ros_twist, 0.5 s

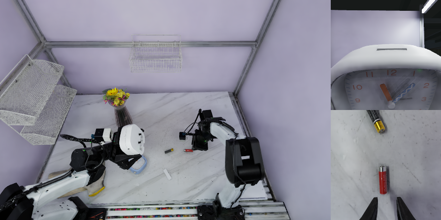R 310 -217 49, 5 32 -95, 99 -11 2, 24. L 157 27 376, -1 -89 45, -100 1 0, 90. Camera -119 -52 889, 63 -2 -78, -2 -100 1

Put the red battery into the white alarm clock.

right_twist: {linear: {x: -0.002, y: 0.000, z: -0.002}, angular: {x: 0.00, y: 0.00, z: 0.00}}
right_gripper: {position: 0.026}
left_twist: {linear: {x: 0.000, y: 0.000, z: 0.000}, angular: {x: 0.00, y: 0.00, z: 0.00}}
left_gripper: {position: 0.049}
